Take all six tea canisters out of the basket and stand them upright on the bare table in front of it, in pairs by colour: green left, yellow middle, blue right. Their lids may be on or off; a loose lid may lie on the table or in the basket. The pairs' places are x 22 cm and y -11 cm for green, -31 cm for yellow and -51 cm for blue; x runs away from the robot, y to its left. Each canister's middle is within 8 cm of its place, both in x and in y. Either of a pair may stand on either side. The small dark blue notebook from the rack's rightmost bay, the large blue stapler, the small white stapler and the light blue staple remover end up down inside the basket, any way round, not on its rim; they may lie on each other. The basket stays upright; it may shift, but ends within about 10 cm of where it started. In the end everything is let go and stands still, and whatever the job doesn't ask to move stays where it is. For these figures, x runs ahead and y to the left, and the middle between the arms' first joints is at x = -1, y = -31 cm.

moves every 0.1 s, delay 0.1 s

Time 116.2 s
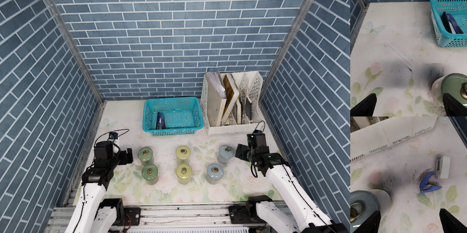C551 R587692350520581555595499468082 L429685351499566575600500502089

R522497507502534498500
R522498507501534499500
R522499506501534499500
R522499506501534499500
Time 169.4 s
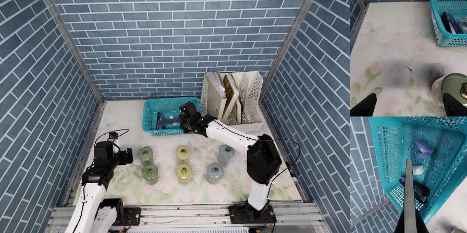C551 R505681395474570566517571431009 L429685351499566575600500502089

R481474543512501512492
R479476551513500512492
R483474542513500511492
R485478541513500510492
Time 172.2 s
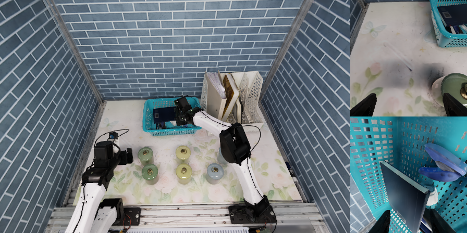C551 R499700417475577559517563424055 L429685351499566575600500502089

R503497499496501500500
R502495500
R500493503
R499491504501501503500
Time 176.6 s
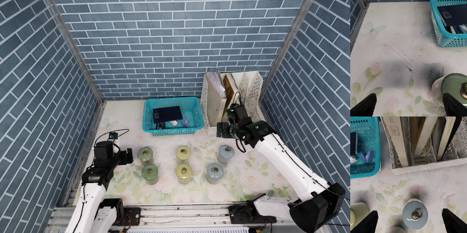C551 R562666366504579561600499495089 L429685351499566575600500502089

R525507500503494500500
R528511499502495500500
R524507499503495500500
R515503501503494500500
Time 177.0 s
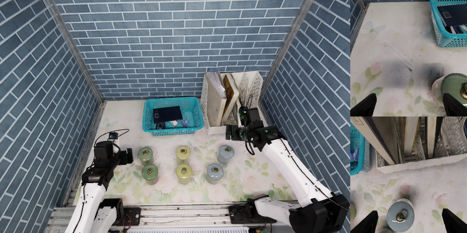C551 R572670366505579561600499494089 L429685351499566575600500502089

R511502502503493500500
R510502503503494500500
R509502502503495500500
R506501501503496500500
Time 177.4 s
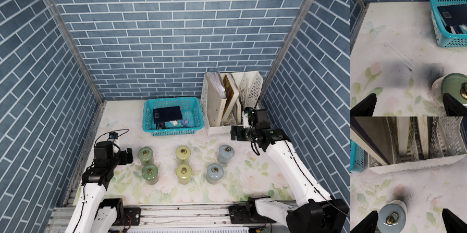C551 R578672367503579561600499496089 L429685351499566575600500502089

R505500501503496500500
R505499501503496500500
R505499501503497500500
R505500501503497500500
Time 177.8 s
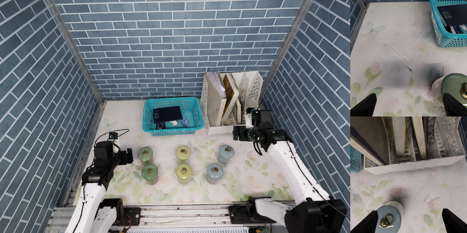C551 R581673368503579561600499497089 L429685351499566575600500502089

R503500501502497500500
R501499500502497500500
R499498500502497499500
R498498499502497499500
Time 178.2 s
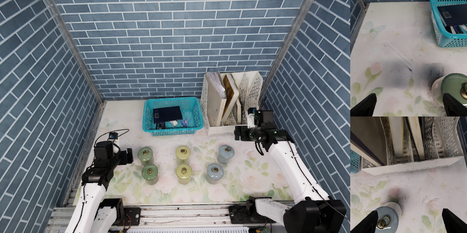C551 R582673368502579562600499498089 L429685351499566575600500502089

R498499499
R498499499
R498499499
R499498499
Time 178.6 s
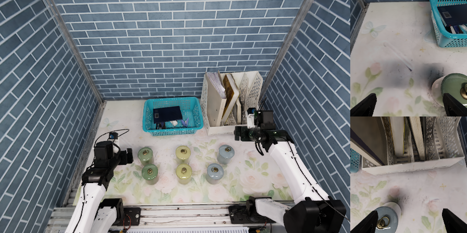C551 R582674368502578562600498499089 L429685351499566575600500502089

R499498500
hold
hold
hold
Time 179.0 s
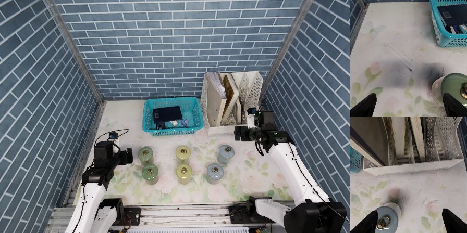C551 R582673368501577563600498500089 L429685351499566575600500502089

hold
hold
hold
hold
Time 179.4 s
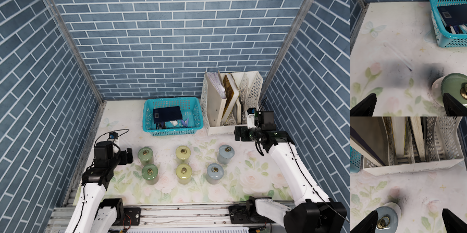C551 R582673368501577563600498500089 L429685351499566575600500502089

hold
hold
hold
hold
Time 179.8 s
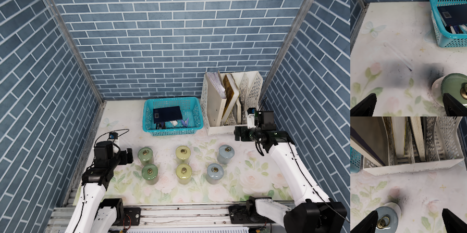C551 R582673368501577563600498500089 L429685351499566575600500502089

hold
hold
hold
hold
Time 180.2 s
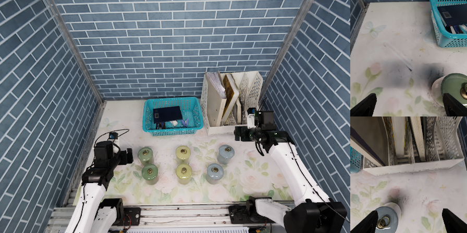C551 R582673368501577563600498500089 L429685351499566575600500502089

done
